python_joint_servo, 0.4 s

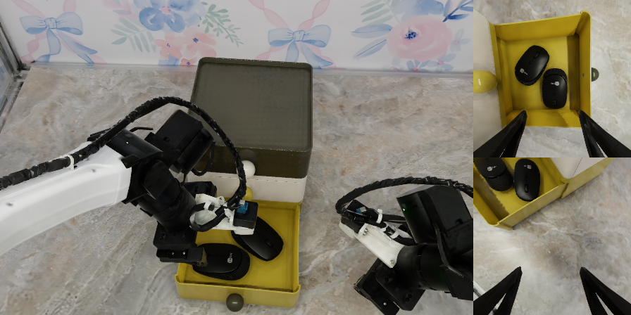R joints 28 56 38 -43 -2 -25, 210 -185 107, 40 27 -88, 77 -62 16, 86. L joints -34 91 65 -49 15 60, 249 81 101, 5 -35 -93, -99 10 -9, 75. Camera -111 11 778, 61 3 -79, 4 -100 -1
right.servo_j([0.493, 0.978, 0.663, -0.751, -0.042, -0.433])
right.gripper.move(0.086)
left.servo_j([-0.600, 1.593, 1.138, -0.858, 0.257, 1.053])
left.gripper.move(0.075)

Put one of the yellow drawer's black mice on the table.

right.servo_j([0.491, 0.978, 0.663, -0.751, -0.042, -0.434])
left.servo_j([-0.608, 1.614, 1.129, -0.854, 0.263, 1.084])
left.gripper.move(0.076)
